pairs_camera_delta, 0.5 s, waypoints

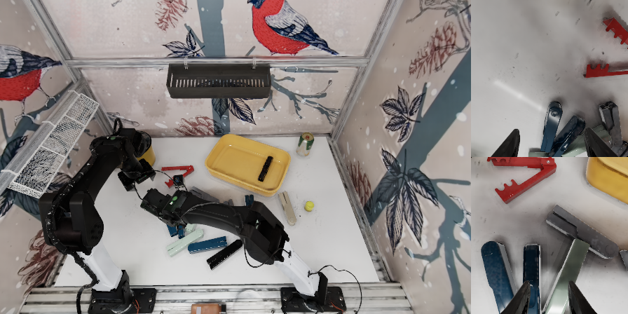R -186 179 853, -5 5 100, 99 -9 5, 35. L -348 99 869, 0 55 84, 76 -54 35, 60. Camera 869, 0 -65 -76

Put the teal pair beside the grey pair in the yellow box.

R: position x=-15 y=+20 z=+2 rotation rx=-0.1 ry=-0.2 rz=-0.9 grip=-1 | L: position x=+1 y=-10 z=-9 rotation rx=+2.0 ry=-0.1 rz=-0.2 grip=+1
